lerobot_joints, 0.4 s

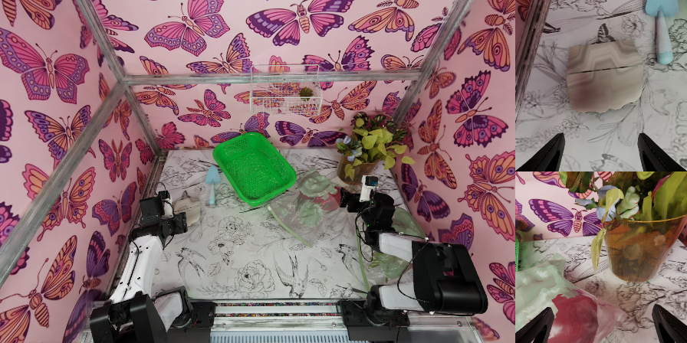R joints -3 81 23 40 -5 3, 387 -310 138, 95 4 -31, 1 -100 -8, 91. L joints 15 63 37 -29 3 5, 278 367 115, 58 9 -81, 16 -99 0, 69. Camera -121 50 891, 63 1 -78, -1 -100 -2
{"right_j1.pos": -3.0, "right_j2.pos": 81.1, "right_j3.pos": 22.7, "right_j4.pos": 39.8, "right_j5.pos": -5.0, "right_j6.pos": 2.8, "right_grip.pos": 100, "left_j1.pos": 14.7, "left_j2.pos": 62.5, "left_j3.pos": 36.6, "left_j4.pos": -29.0, "left_j5.pos": 2.9, "left_j6.pos": 4.9, "left_grip.pos": 76}

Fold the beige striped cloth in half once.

{"done": true}
